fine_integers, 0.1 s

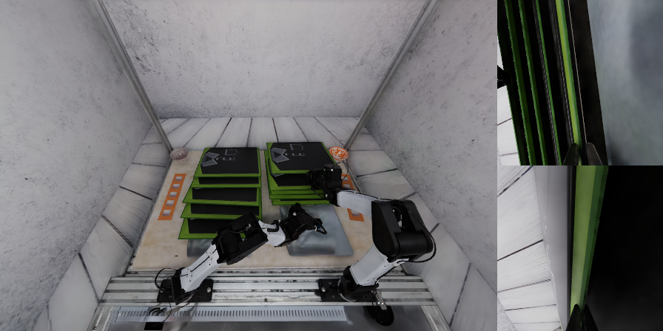R 481 -249 113, 84 19 -51, -50 -7 -86, 4. L 338 -178 37, 87 -35 -34, -33 10 -94, 5. Camera -59 61 801, 66 0 -75, 0 -100 -1
48132,-24878,11302,-16890,14098,-7669,402,33773,-17828,3699,-12328,17759,-12644,455

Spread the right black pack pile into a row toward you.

48128,-24882,11294,-16888,14105,-7666,0,33665,-18107,4153,-12281,17987,-12796,0
